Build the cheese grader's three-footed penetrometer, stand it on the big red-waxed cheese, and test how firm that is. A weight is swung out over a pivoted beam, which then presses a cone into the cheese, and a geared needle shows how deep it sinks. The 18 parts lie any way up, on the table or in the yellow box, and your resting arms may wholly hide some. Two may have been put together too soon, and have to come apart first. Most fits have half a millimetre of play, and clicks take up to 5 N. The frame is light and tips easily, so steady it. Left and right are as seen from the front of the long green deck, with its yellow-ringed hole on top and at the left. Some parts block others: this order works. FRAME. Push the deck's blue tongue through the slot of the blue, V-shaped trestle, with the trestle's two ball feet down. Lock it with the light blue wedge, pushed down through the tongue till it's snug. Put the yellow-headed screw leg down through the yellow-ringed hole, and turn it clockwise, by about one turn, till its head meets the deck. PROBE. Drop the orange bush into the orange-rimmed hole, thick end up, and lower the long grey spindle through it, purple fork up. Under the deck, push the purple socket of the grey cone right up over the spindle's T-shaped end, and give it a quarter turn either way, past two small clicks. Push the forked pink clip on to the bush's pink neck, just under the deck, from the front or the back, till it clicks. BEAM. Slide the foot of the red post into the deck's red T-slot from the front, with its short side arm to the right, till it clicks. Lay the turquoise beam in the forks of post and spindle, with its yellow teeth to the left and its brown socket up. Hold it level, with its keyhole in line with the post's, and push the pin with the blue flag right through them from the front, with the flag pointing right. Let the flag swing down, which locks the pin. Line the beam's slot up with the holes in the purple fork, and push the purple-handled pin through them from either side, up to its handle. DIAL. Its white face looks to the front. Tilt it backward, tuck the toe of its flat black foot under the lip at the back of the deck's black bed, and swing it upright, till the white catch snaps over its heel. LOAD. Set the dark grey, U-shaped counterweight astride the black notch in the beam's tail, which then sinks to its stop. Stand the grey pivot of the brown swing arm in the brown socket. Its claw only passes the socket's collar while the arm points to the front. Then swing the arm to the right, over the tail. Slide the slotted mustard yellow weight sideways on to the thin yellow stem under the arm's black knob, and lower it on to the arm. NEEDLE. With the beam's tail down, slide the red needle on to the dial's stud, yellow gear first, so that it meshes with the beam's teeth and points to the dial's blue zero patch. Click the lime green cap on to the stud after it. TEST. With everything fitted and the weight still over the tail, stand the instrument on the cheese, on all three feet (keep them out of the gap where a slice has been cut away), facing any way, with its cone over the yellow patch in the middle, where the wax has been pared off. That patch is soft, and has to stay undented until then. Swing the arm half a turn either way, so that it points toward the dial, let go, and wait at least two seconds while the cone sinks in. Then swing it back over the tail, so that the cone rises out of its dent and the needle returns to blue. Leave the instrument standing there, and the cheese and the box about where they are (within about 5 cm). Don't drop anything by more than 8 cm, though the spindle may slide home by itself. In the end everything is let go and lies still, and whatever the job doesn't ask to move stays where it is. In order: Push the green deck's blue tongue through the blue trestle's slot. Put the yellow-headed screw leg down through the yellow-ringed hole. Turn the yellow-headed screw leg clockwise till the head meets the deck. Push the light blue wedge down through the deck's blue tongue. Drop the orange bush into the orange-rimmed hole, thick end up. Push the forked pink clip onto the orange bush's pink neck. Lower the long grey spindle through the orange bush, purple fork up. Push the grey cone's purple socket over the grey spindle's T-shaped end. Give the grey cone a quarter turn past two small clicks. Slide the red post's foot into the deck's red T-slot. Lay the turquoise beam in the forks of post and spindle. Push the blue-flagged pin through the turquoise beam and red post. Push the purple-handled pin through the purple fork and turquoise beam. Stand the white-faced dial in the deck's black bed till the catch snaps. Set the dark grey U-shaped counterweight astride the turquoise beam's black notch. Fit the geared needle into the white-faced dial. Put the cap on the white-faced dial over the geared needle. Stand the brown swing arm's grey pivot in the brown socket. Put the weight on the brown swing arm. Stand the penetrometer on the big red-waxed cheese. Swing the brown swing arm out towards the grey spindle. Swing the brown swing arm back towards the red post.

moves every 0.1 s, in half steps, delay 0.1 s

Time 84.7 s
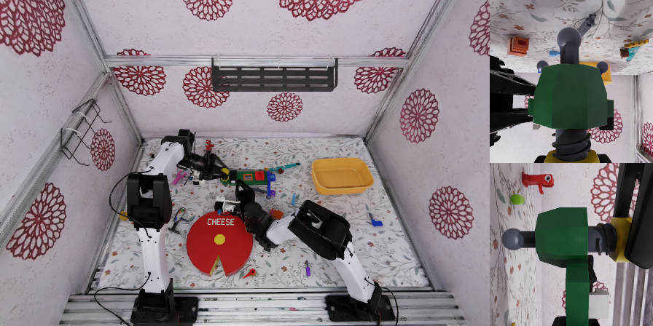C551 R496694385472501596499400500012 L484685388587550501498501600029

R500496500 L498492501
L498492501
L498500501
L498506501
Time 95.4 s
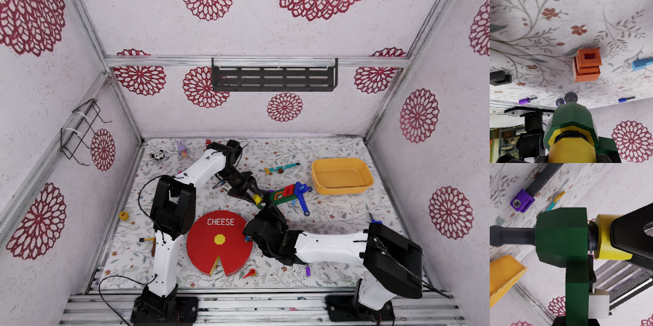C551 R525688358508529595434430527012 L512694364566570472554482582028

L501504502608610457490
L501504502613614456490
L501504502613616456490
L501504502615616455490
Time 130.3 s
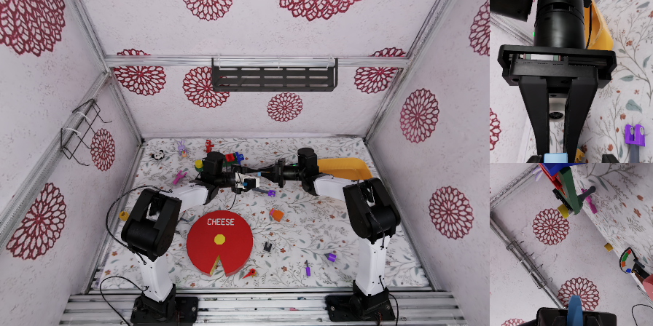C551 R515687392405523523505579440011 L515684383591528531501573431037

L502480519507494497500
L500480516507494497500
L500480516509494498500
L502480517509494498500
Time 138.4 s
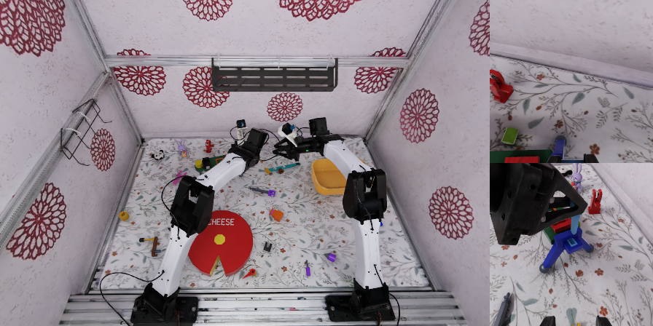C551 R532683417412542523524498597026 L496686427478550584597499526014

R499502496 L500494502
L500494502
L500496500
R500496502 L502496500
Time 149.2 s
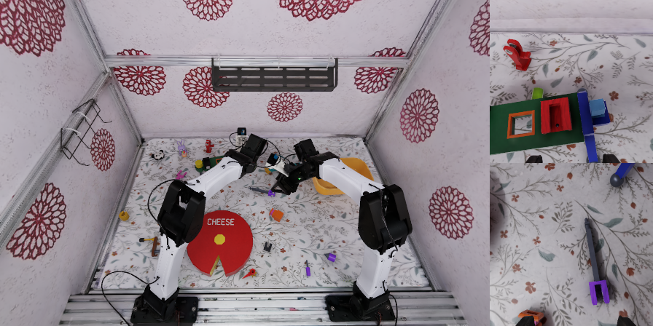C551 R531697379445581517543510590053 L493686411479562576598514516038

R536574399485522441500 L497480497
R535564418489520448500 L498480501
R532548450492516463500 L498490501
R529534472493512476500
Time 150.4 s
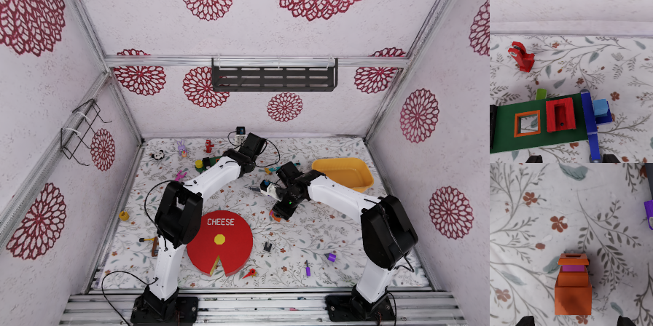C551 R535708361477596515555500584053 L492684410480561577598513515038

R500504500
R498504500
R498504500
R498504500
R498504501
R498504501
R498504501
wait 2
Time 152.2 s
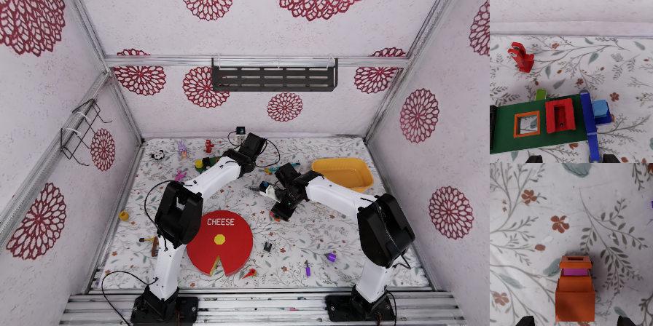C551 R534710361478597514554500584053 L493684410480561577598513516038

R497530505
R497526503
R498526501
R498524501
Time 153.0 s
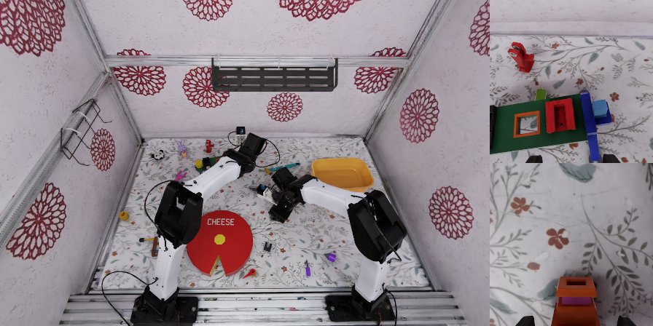C551 R532716362478596515554500584053 L493684410480561577598513516038

R500520500
R502516499
R503512497
R503508497
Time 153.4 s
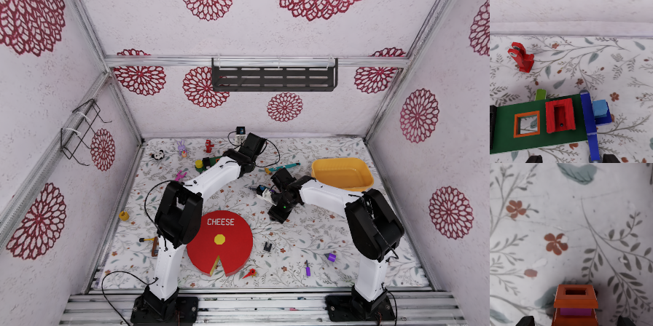C551 R532718362477596515554500584053 L493684410480561577598513516038

R505508497
R505508497
R502504499
hold
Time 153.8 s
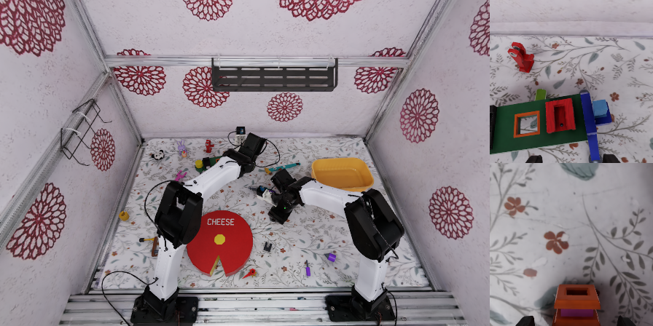C551 R532719362478596515554500584053 L493684410480561577598513516038

hold
hold
R502500500500502500466
R502500499500502500466
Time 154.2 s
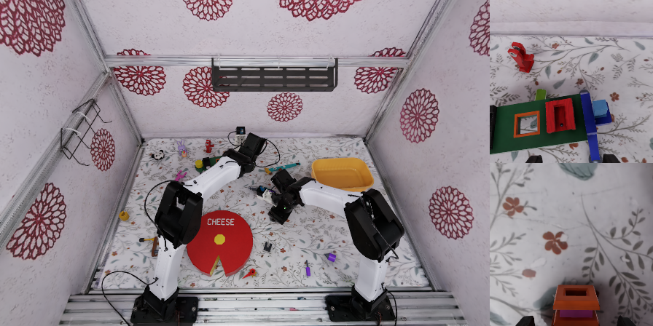C551 R532719362478596515555500584046 L493684410480561577598513516038

R500500500500500500482
R500500500500500500489
R500500500500500500489
R500500500500500500489
R500488500 L508476473501516496515
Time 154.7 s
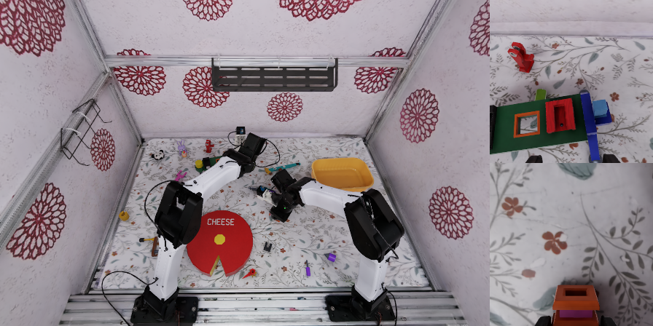C551 R532719362478596515555500583032 L493684410480561577598513516038

R500476500 L515450446501532494515
R500464498 L525432399507562489509
R502452499 L542396374521584480500
R495448503496512507490 L555394361534600477500
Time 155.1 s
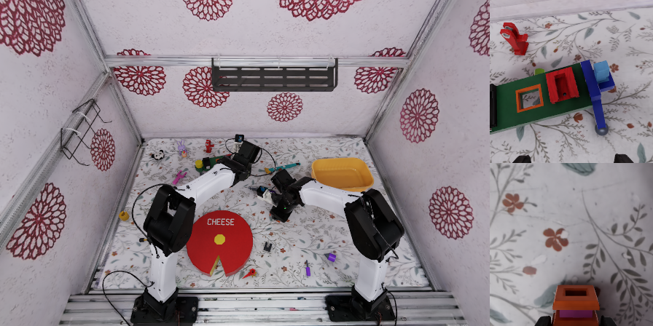C551 R533719361479597514555500583032 L490687399490566575599515500053

R486442507491524514490 L570408364544608477500
R479438510484538523490 L580438369553610484500
R474438506477548528490 L582456367558610487500
R476438507466560531490 L579464373566604489500
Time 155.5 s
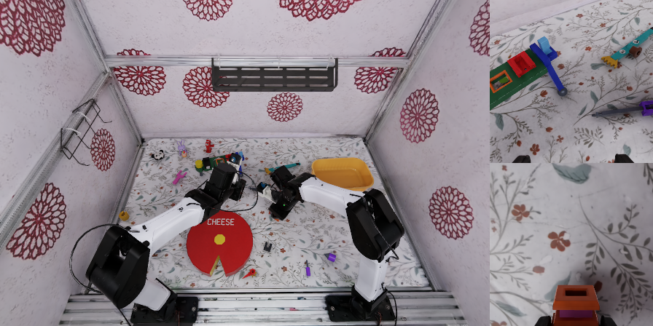C551 R531715361476597511563507577032 L493682375531555578590510458053

R474440504458568531490 L575460380571598488500
R470440503449574533490 L569466407567580487500
R470448497441578532490 L560472428560566487500
R471452493434580530490 L549460458546544486500
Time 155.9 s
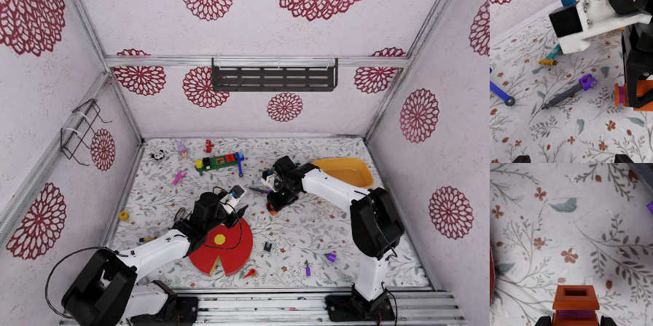C551 R527707364465594505582528551032 L498689358561540568566520428053

R471450493430582529490 L538450478536530488500
R468446495428582528490 L531444491525520487500
R468442495424580526490 L525452491519514490500
R468442495423578523490 L521464490512512493500
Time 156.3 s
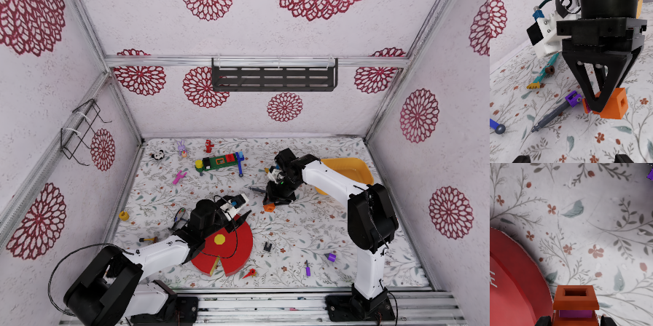C551 R523701364453588493588547505032 L502687355570529565559528424053

R470442495423574523490 L517470490510510494500
R473446492426568520490 L514476491508508494500
R477448495428562516490 L509480496507506496500
R478452497437552514490 L504484499505504497500
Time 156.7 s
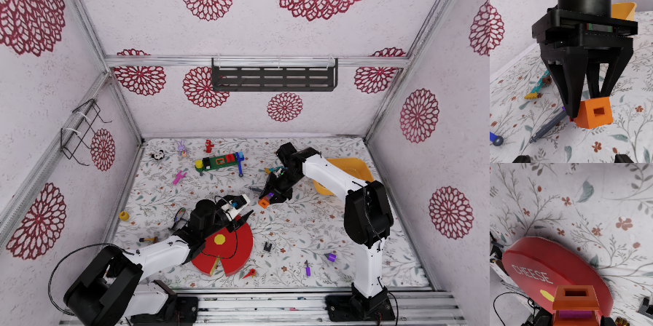C551 R519695364441579484577549459032 L503685354573526563556529423053

R480454499442546513490 L502490500
R484460498448538513490 L500492502
R486460499452534511490 L498494501
R492468500467524509490 L497496503
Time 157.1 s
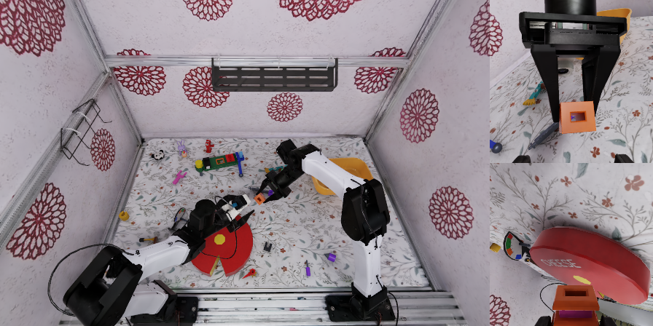C551 R516692365434572479563538432032 L504683353575524562555530422053

R496472499478514507490
R498476501488508507490
R500480502492504506490
R501482504494504507490
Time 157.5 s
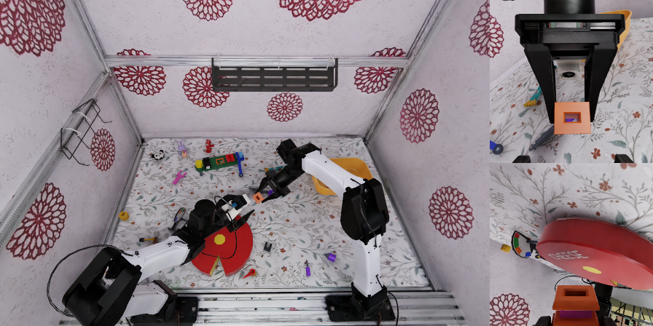C551 R515690364432569477558531424032 L504683353575524562555530422053

R501482504495502505490
R501484504497502505490
R500490502
R501496496 L500504500
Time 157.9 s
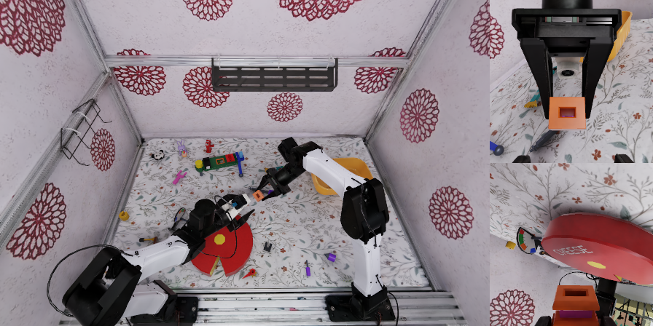C551 R515688365430567477556531423032 L504682354575524562555530422053

hold
hold
hold
hold
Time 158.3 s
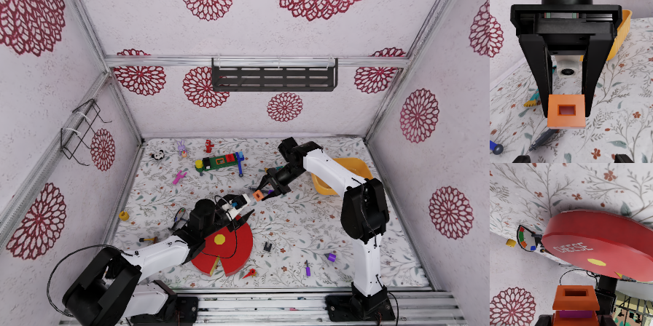C551 R515688365429566476556531423032 L504683354575524562555530422053

L511502513
L519502523497498503500
L519502523
L518506521
L517514514
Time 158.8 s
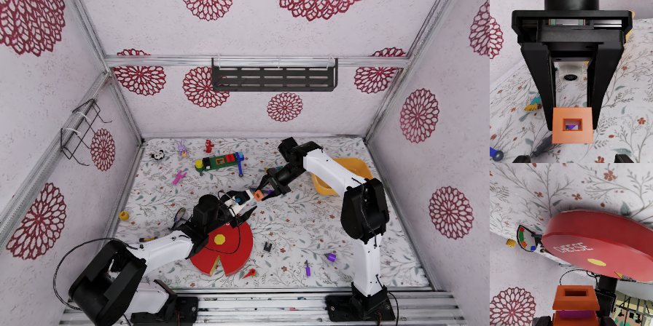C551 R515688365429566476556531423032 L507682357575524562555530422053

L515518514
L515512514
L513502513
L515498514
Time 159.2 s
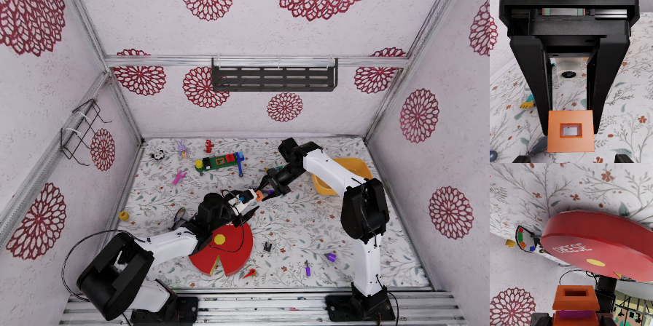C551 R515688364429566475556531423032 L509685358574528561554529421053

L512496511
L514498511
L513498513
L512498511
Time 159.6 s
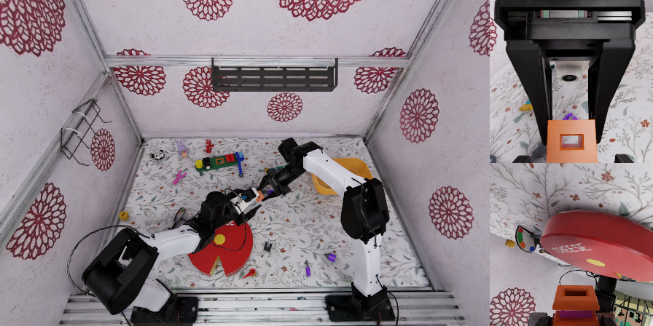C551 R515688364429566475556530423032 L511685360574528561554530421053

L508498508
L505496505
L505496505
L503496505
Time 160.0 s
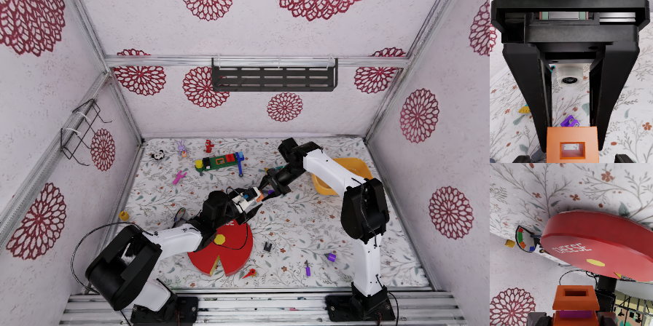C551 R515688364429566475556530423032 L511685361574527561554530421053

L503498503
L503498503
hold
hold
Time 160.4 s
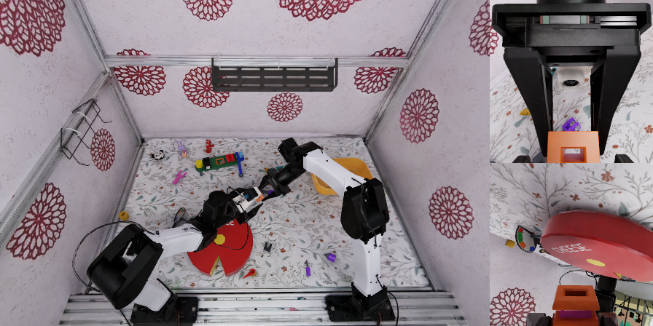C551 R515688364429566475556530423032 L512685361574526562555530422053

L498500500500500498466
L498500500499500498466
L498502500498500500481
L498502500498498500490
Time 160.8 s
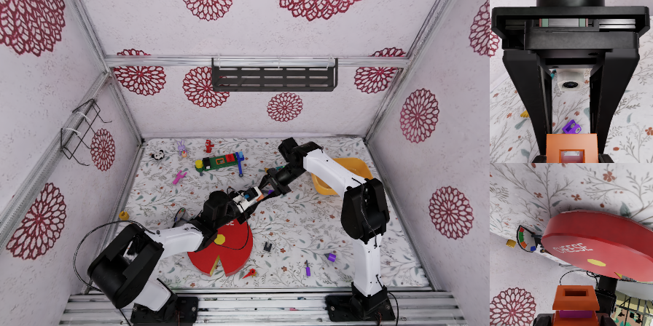C551 R515688365429566476555531423032 L512684361574525562555531422031

L498502500498500500490
L498502500498500500490
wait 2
R500500500500500498516
R500500500500500500516
R500500500500500500512
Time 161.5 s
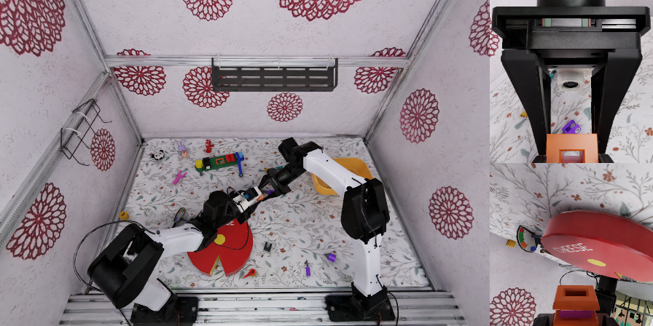C551 R515688365429566476555531423040 L512684361574525562555530422031

hold
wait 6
R506496501
R511488505 L500500500
R522476509
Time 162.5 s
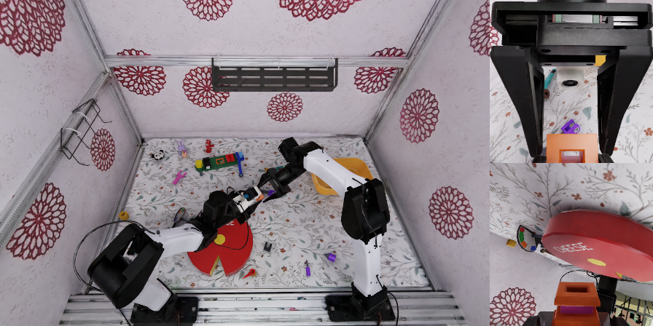C551 R515688364429567476555531423046 L512685361574526562555530422031

R532466514
R537460517
R539464511
R526478504
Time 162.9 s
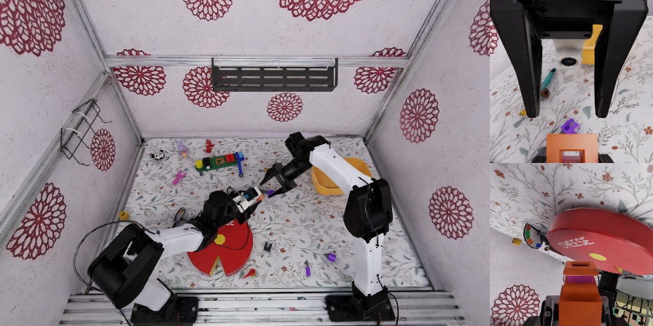C551 R520682367429567478554532422046 L512685361574526562555530422031

R513496499496496499500
R501510494494496499500 L486486525486486497490
R497512497 L470476550474472498490
R496512501 L450468583460452495490
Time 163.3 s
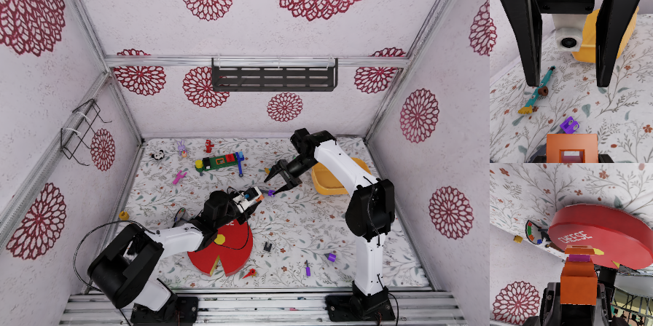C551 R523679367429567478554532422046 L512685362573529562556528422031

R496510501 L429468605452436493490
R495510503 L415490612444426493490
R496510501 L408516612437420496490
R498506501 L404542613435414497490
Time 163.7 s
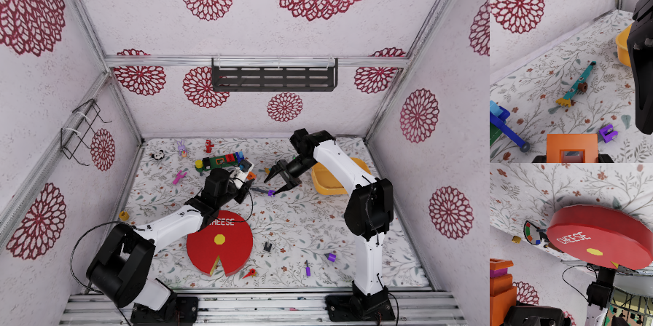C551 R523680368429567477555531422046 L504675379555537575577513438031

L400556612435410497490
L395556609443406497490
L391550608449402498490
L393550598457406500490
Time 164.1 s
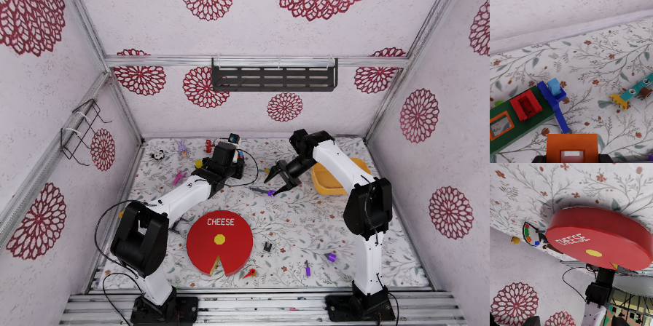C551 R523681368430567476555531423046 L492678400523556579596498473031

L396552587462412504490
L408560561470426505490
L421564541474438506490
L443568514480458506490
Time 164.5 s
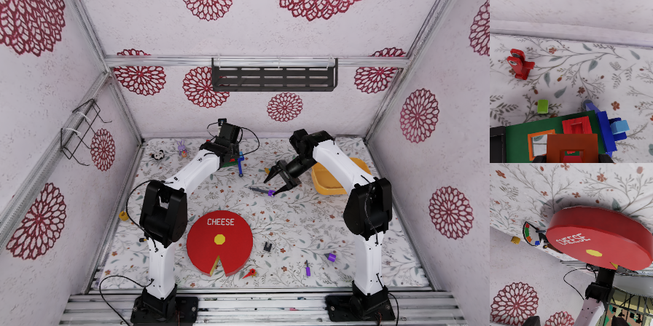C551 R523680368430567476555531423046 L481682417494567574599496512031

L461566499487472505490
L473548492491482504490
L479536493495488505490
L482530496495490505490
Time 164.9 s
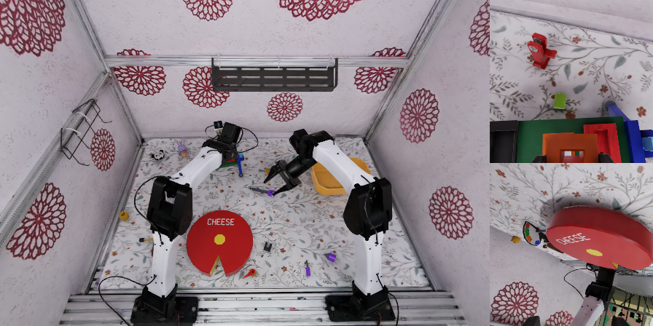C551 R523680368429567476555531423046 L477687418485571569597498523031

L484530496495492505490
L484526498495492505490
L486526497495494505490
L486526497495494505490
